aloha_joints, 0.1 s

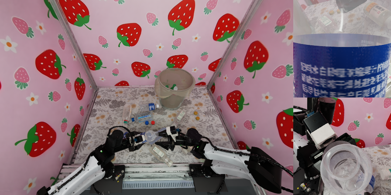R joints 52 62 15 47 -34 7, 128 3 223, 9 100 0, 99 -9 -12, 50. L joints -41 32 18 -11 20 32, 152 93 168, 41 -82 -39, -89 -28 -35, 56. Camera -118 62 883, 64 0 -77, -1 -100 -1
[-0.721, 0.556, 0.306, -0.187, 0.357, 0.560, 0.59, 0.907, 1.087, 0.264, 0.819, -0.589, 0.115, 0.53]

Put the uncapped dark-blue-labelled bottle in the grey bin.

[-0.721, 0.556, 0.306, -0.187, 0.357, 0.560, 0.56, 0.913, 1.082, 0.298, 0.892, -0.570, 0.094, 0.54]
